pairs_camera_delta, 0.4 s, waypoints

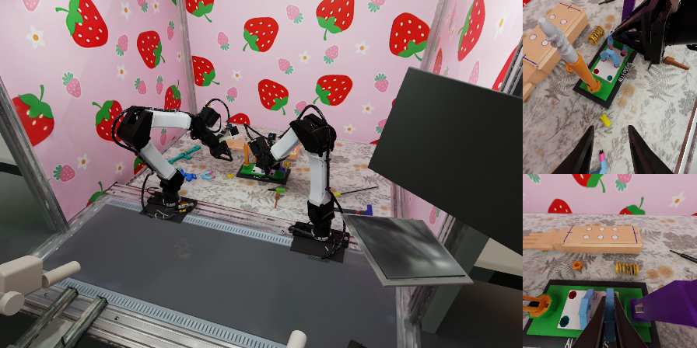R 46 -62 1448, 19 -9 98, 97 15 -18, 12. L -140 -78 1412, 62 55 55, 21 56 -80, 45. Camera 872, 0 -82 -58

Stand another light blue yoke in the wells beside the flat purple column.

R: position x=+7 y=+2 z=+6 rotation rx=+1.6 ry=+2.3 rz=+0.3 grip=-12 | L: position x=+0 y=+0 z=+0 rotation rx=+0.2 ry=+0.0 rz=+0.1 grip=+1
